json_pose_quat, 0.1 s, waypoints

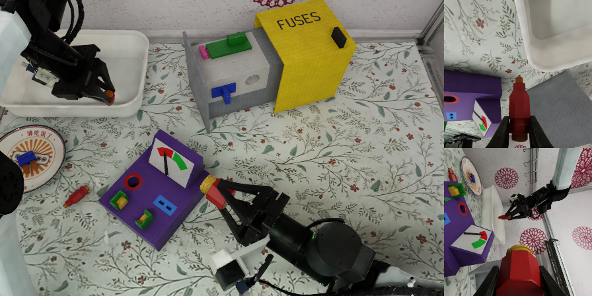R 211 -2 200, 57 82 3, 14 -13 98, 38. L 445 232 163, 10 -38 -92, 95 -23 20, 20. Camera 15 5 708, 49 -1 -87, -1 -100 0
{"right": {"position": [0.211, -0.002, 0.200], "rotation": [0.149, 0.273, 0.642, 0.701], "gripper": 0.038}, "left": {"position": [0.445, 0.232, 0.163], "rotation": [0.185, 0.779, 0.594, -0.078], "gripper": 0.020}}

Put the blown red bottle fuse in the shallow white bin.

{"right": {"position": [0.212, -0.001, 0.200], "rotation": [0.148, 0.270, 0.640, 0.704], "gripper": 0.000}, "left": {"position": [0.478, 0.251, 0.161], "rotation": [0.182, 0.773, 0.607, -0.025], "gripper": 0.000}}
